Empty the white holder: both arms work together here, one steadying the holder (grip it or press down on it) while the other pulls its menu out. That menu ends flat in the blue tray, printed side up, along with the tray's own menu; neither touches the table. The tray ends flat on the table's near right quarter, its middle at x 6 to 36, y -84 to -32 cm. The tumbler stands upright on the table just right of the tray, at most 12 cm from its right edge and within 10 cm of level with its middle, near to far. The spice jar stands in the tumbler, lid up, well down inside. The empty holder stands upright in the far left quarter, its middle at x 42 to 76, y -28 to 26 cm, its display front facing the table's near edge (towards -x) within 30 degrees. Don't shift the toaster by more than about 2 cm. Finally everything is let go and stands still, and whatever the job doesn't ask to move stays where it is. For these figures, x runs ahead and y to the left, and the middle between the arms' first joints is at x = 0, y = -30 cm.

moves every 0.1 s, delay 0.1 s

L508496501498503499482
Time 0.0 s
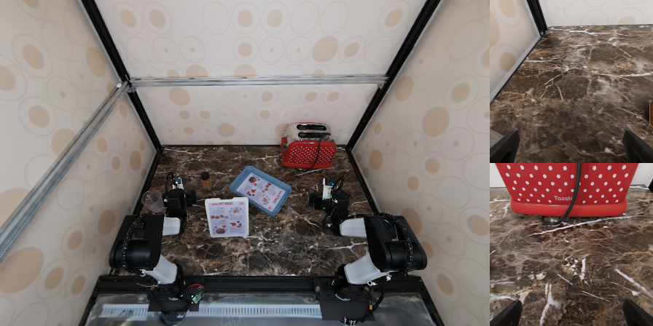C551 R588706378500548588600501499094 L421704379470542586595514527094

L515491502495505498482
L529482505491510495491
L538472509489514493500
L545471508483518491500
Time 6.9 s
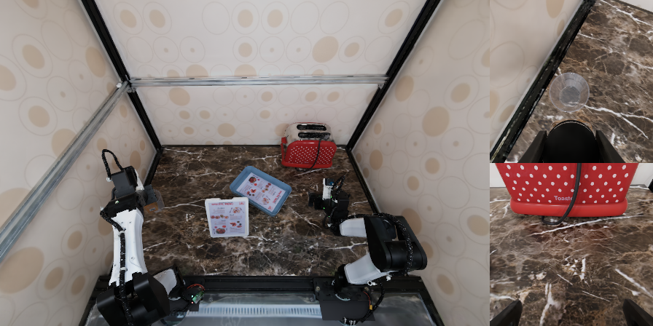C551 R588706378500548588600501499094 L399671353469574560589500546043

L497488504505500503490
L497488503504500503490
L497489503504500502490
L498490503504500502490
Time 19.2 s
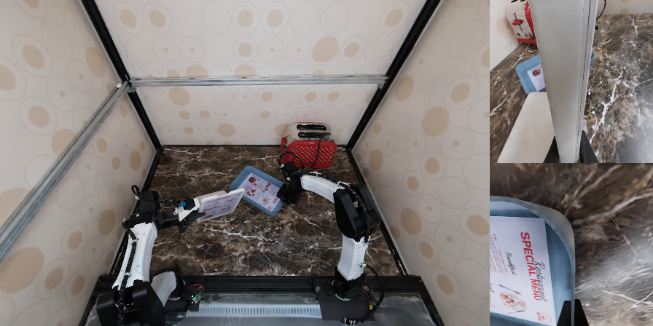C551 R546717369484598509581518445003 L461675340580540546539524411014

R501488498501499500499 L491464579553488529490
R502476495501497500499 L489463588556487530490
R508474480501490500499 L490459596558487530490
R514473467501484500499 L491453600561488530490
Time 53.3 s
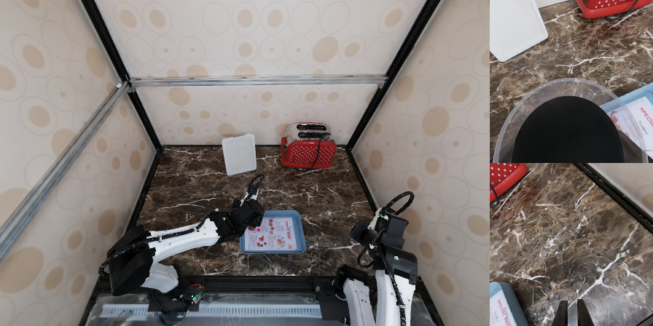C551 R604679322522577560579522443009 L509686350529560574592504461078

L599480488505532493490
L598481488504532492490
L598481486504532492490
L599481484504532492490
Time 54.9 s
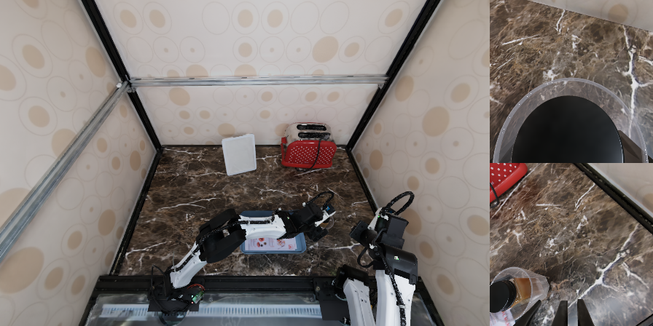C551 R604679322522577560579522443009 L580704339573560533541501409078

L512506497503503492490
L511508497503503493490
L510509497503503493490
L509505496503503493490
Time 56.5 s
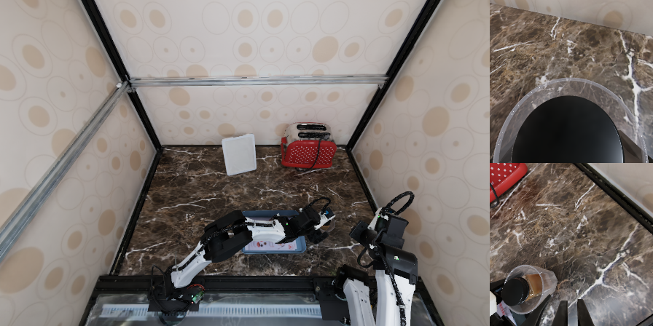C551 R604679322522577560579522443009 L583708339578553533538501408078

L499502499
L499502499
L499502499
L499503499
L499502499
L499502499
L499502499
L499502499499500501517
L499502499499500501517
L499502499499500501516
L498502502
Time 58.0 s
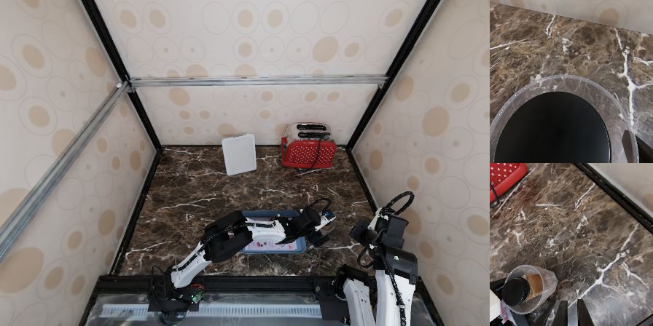C551 R604679322522577560579522443009 L583709337578554531537500407093

L469459491
L465434489502499497500
L462414487503499494500
L457411485503499494500
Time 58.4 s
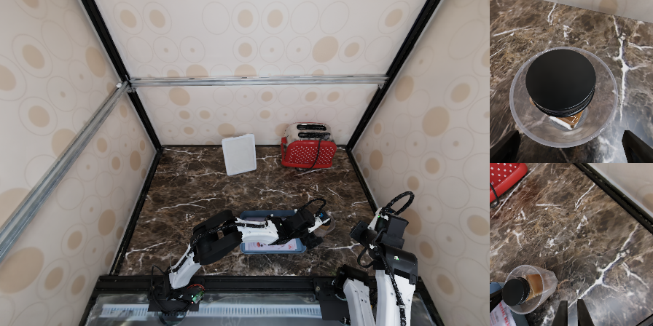C551 R604679322522577560579522443009 L573702334576557530537500407093

L453423484502499496500
L451435483
L459454487
L467468490
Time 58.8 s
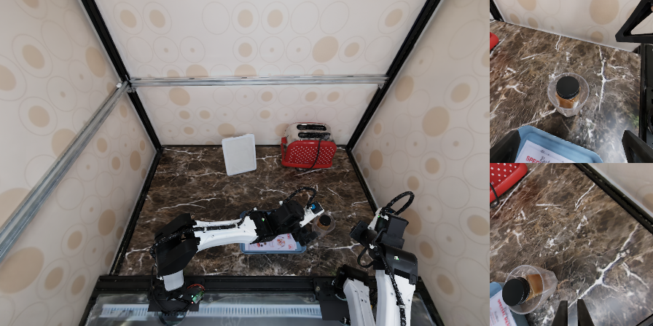C551 R604679322522577560579522443009 L560676329580551532537500407093

L479484494499499503500
L486495497499499503500
L491498499
L494494500
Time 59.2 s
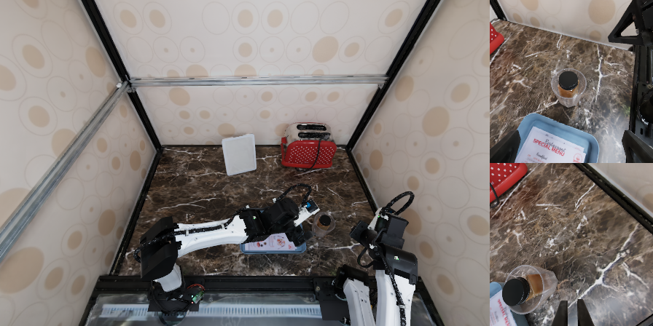C551 R604679322522577560579522443009 L555672327578554531537500407093

L495492500
L496491501
L496491501
L498491500
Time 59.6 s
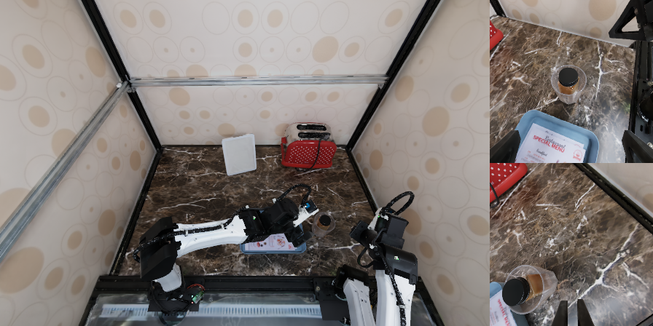C551 R604679322522577560579522443009 L554672326578554531537500407093

L499494500
L500498501
hold
hold
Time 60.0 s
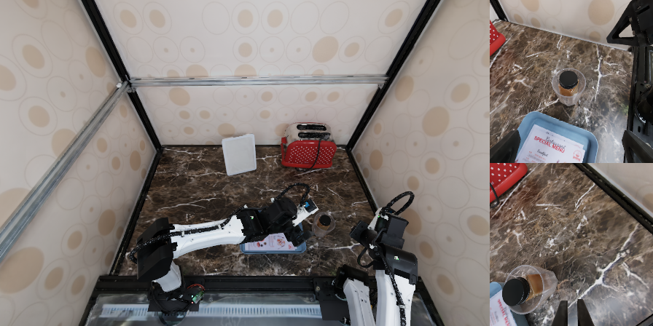C551 R604679322522577560579522443009 L554670326579553531537500407093

hold
hold
hold
hold
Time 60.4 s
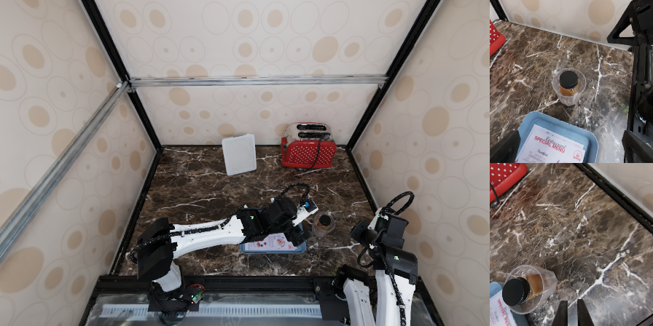C551 R604679322522577560579522443009 L553670326579553532537500407093

hold
hold
hold
hold
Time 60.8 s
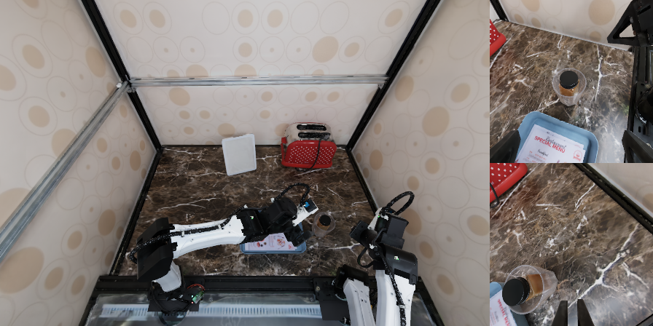C551 R604679322522577560579522443009 L553670326579553532537500407093

hold
hold
hold
hold
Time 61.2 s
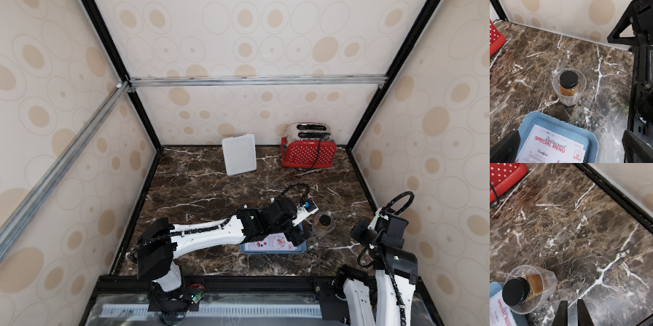C551 R604679322522577560579522443009 L553670326579553532537500407093

done
